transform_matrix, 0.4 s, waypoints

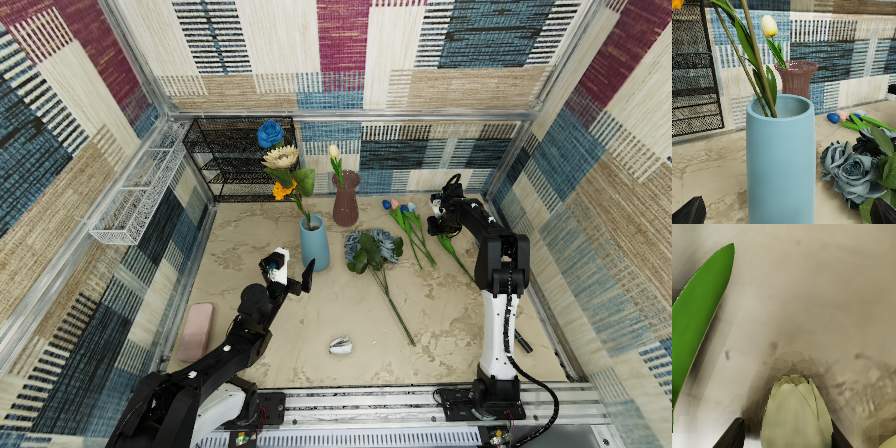R 552 -311 15, 37 3 -93, 13 -99 2, 43. L 329 172 202, 92 -39 -1, -39 -92 0, 90. Camera -85 59 870, 62 0 -78, -2 -100 -2
right matrix: 0.922 0.128 0.366 0.552 0.125 -0.992 0.030 -0.311 0.367 0.018 -0.930 0.015; gripper: 0.043
left matrix: 0.012 -0.394 0.919 0.329 -0.001 -0.919 -0.394 0.172 1.000 0.003 -0.011 0.202; gripper: 0.090

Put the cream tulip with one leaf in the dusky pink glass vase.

right matrix: 0.929 0.134 0.346 0.541 0.126 -0.991 0.046 -0.314 0.349 0.001 -0.937 0.017; gripper: 0.045
left matrix: 0.014 -0.394 0.919 0.330 0.001 -0.919 -0.394 0.172 1.000 0.006 -0.013 0.202; gripper: 0.091
